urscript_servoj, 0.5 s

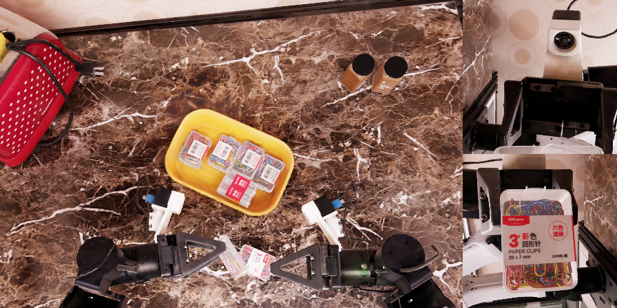R joints 29 70 20 38 -60 82, 204 -54 199, 9 99 -10, -6 -9 -99, 81. L joints -23 87 27 49 64 -85, 244 44 192, 6 -100 -7, 8 -6 99, 48. Camera 232 16 951, 22 -2 -98, -11 -99 -1
servoj([0.5124, 1.2248, 0.3481, 0.6627, -1.0472, 1.4264]) # right
rq_move(24) # right
servoj([-0.3985, 1.5098, 0.4690, 0.8634, 1.1233, -1.4851]) # left
rq_move(116) # left

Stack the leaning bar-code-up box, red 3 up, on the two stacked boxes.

servoj([0.4996, 1.2421, 0.3014, 0.9076, -1.0527, 1.5525]) # right
rq_move(20) # right
servoj([-0.4056, 1.5017, 0.4669, 1.0133, 1.1442, -1.5758]) # left
rq_move(149) # left
